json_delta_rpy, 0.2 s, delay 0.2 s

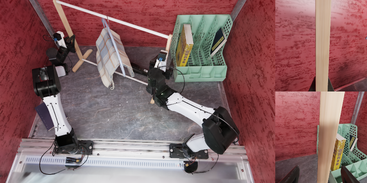R 380 -156 314, 95 -33 -2, -32 -94 5, 68. L 616 384 224, 90 -37 23, -38 -92 1, 13. Camera -146 -41 941, 48 2 -88, 4 -100 0

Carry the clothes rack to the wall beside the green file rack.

{"right": {"position": {"x": -0.4, "y": -0.1, "z": 0.3}, "rotation": {"roll": -0.2, "pitch": -0.2, "yaw": 0.2}, "grip": 0.76}, "left": {"grip": 0.07}}
